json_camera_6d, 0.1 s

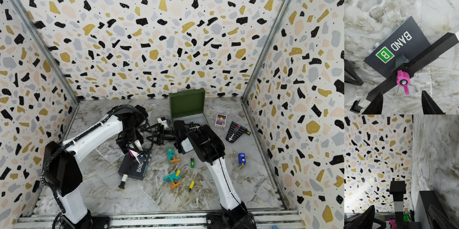R -131 105 942, -100 -5 7, 2 65 76, 75. L -185 161 815, -5 64 77, -79 44 -42, 50. Camera 884, 0 -64 -77
{"right": {"position": [-0.131, 0.105, 0.942], "rotation": [0.083, -0.758, 0.647, 0.019, 0.651, 0.759], "gripper": 0.075}, "left": {"position": [-0.185, 0.161, 0.815], "rotation": [0.610, 0.628, -0.483, -0.790, 0.444, -0.422], "gripper": 0.050}}

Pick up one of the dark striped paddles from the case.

{"right": {"position": [-0.099, 0.087, 0.927], "rotation": [0.185, -0.797, 0.575, 0.152, 0.602, 0.784], "gripper": 0.093}, "left": {"position": [-0.184, 0.157, 0.812], "rotation": [0.608, 0.630, -0.483, -0.792, 0.447, -0.415], "gripper": 0.050}}
